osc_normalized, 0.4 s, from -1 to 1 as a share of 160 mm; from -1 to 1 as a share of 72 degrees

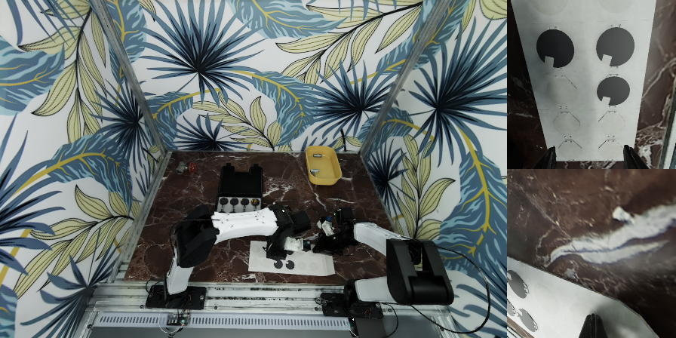R 185 -211 14, 2 50 -86, -2 -86 -50, 0. L 151 -41 77, 1 -1 -100, -100 6 -1, 49. Camera -145 32 870, 66 2 -75, 4 -100 1

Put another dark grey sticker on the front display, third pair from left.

[0.000, 0.000, 0.000, 0.000, 0.000, 0.000, 1.00, -0.058, -0.029, -0.244, 0.000, 0.001, -0.009, -0.05]
